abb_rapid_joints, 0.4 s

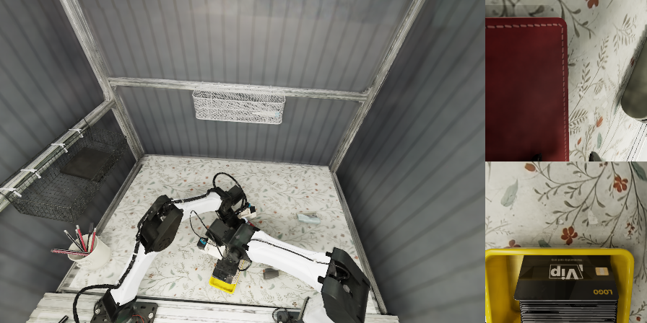R joints 60 89 65 -51 -2 -14, 154 -21 98, 7 23 -97, 96 -27 1, 91. L joints -41 134 102 -53 45 -1, 271 -83 29, -42 -57 -71, -50 -51 71, 29. Camera -78 -69 843, 70 1 -71, 5 -100 3
T_ROB_R: MoveAbsJ [59.7,89.3,65.0,-51.4,-2.3,-14.1], vmax, fine, tool0;
T_ROB_R: g_MoveTo 91.2;
T_ROB_L: MoveAbsJ [-40.6,134.0,101.7,-52.6,44.8,-0.7], vmax, fine, tool0;
T_ROB_L: g_MoveTo 29.1;

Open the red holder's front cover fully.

T_ROB_R: MoveAbsJ [60.0,89.9,64.4,-53.0,-2.0,-13.1], vmax, fine, tool0;
T_ROB_R: g_MoveTo 91.7;
T_ROB_L: MoveAbsJ [-40.6,134.3,101.7,-52.8,44.5,-0.8], vmax, fine, tool0;
T_ROB_L: g_MoveTo 30.2;
